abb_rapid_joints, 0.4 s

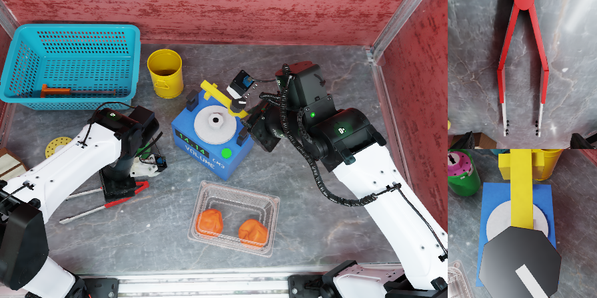R joints 28 84 86 -50 -12 -21, 332 -88 266, 48 47 -75, 78 -61 12, 14. L joints -27 100 73 -76 -13 42, 245 223 87, -11 32 -94, -95 -32 0, 67. Camera 13 2 851, 39 -6 -92, -2 -100 6
T_ROB_R: MoveAbsJ [28.2,84.5,85.9,-50.1,-11.5,-21.3], vmax, fine, tool0;
T_ROB_R: g_MoveTo 13.9;
T_ROB_L: MoveAbsJ [-27.3,100.4,73.1,-76.3,-13.4,41.8], vmax, fine, tool0;
T_ROB_L: g_MoveTo 66.9;

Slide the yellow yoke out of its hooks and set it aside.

T_ROB_R: MoveAbsJ [16.6,81.0,77.1,-46.3,-19.7,-34.0], vmax, fine, tool0;
T_ROB_R: g_MoveTo 0.0;
T_ROB_L: g_MoveTo 67.9;
